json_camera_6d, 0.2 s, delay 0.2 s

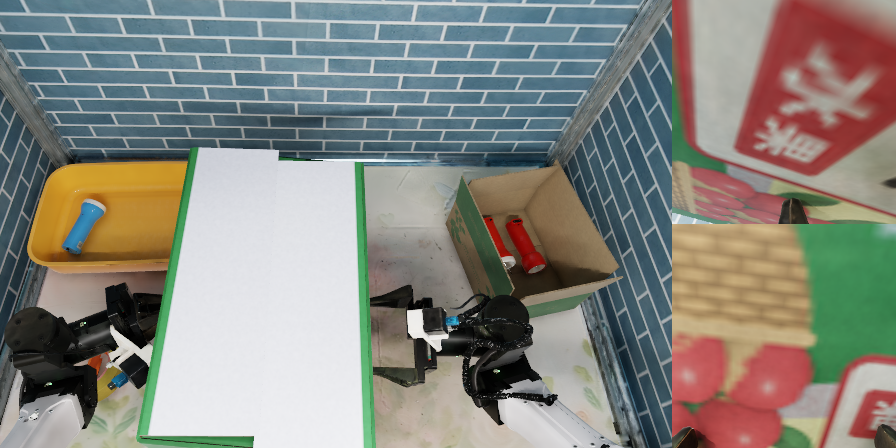R 49 162 736, -100 -2 -4, 0 -92 39, 93. L -231 116 753, 91 -34 25, 13 78 61, 0. Camera 963, 4 -52 -85
{"right": {"position": [0.049, 0.162, 0.736], "rotation": [0.045, -0.391, -0.919, 0.001, -0.920, 0.392], "gripper": 0.093}, "left": {"position": [-0.231, 0.116, 0.753], "rotation": [0.400, 0.520, -0.755, 0.129, 0.784, 0.608], "gripper": 0.000}}

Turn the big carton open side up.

{"right": {"position": [0.037, 0.169, 0.737], "rotation": [0.044, -0.391, -0.919, 0.009, -0.920, 0.392], "gripper": 0.094}, "left": {"position": [-0.214, 0.133, 0.739], "rotation": [0.307, 0.557, -0.772, 0.081, 0.793, 0.604], "gripper": 0.000}}
